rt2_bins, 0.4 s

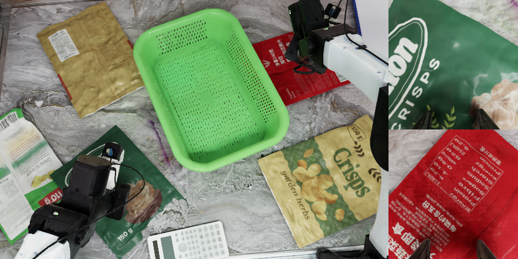R 508 -265 26, 42 -27 -87, -55 -83 -1, 45. L 208 230 27, 42 -14 -90, -34 -94 -1, 45. Camera 41 54 835, 34 -1 -94, -8 -100 -1

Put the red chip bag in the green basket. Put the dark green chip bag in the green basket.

0 130 129 133 128 126 128 255 130 128 131 127 123 128 255
